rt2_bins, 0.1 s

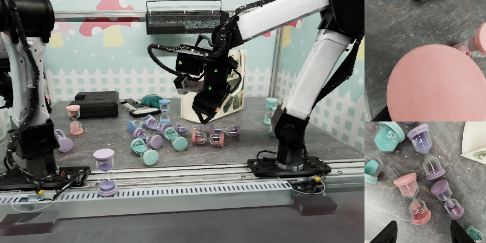R 146 -118 113, 53 0 -85, 70 -57 44, 58. L 269 401 96, 67 -28 -69, -30 -95 9, 34. Camera -560 28 346, 94 -9 -34, -9 -100 0

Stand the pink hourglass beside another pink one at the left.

0 126 135 127 140 125 121 95 132 132 119 124 117 126 255
